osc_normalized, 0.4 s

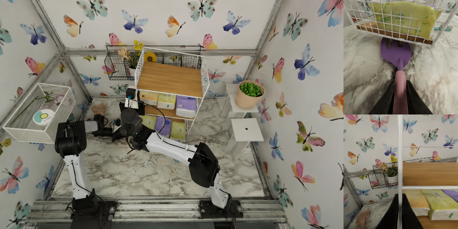R 394 87 401, 99 -8 13, -6 -99 -14, 4. L 430 222 13, 20 -87 -46, -97 -24 4, 21. Camera -115 -61 889, 62 -1 -78, -1 -100 1

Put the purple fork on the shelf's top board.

[0.000, 0.000, 0.000, 0.000, 0.000, 0.000, 1.00, -0.189, 0.040, 0.008, 0.004, -0.002, 0.424, 1.00]
